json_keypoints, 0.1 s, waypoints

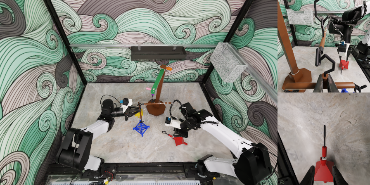R 191 -162 109, 3 36 -93, 94 -32 -9, 31. L 282 66 236, 13 -99 0, -99 -13 -2, 10. Camera -135 75 876, 65 -1 -76, -1 -100 1
{"right": {"points": [186.7, -205.3, 220.6, 166.6, -153.2, 111.3, 215.1, -169.9, 106.5]}, "left": {"points": [266.5, 184.6, 236.3, 266.6, 63.7, 235.6, 296.5, 67.5, 236.3]}}

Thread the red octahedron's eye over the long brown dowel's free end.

{"right": {"points": [186.1, -206.4, 220.1, 166.9, -154.0, 110.8, 215.6, -170.6, 106.5]}, "left": {"points": [270.2, 185.5, 230.0, 275.3, 65.2, 228.3, 295.1, 67.7, 228.3]}}
